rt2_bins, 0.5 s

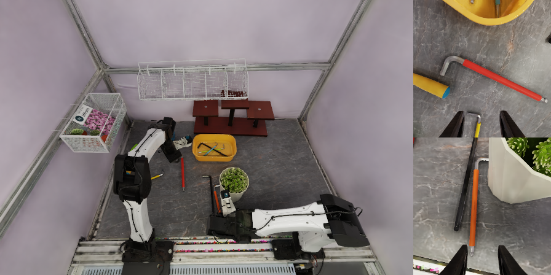R 116 -20 91, 52 10 -85, 22 -98 2, 36. L 399 222 102, 10 -13 -99, -84 -54 -1, 44. Camera -109 59 884, 63 0 -78, -1 -100 -1

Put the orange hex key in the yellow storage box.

0 128 130 97 129 127 128 155 107 167 116 137 134 118 131
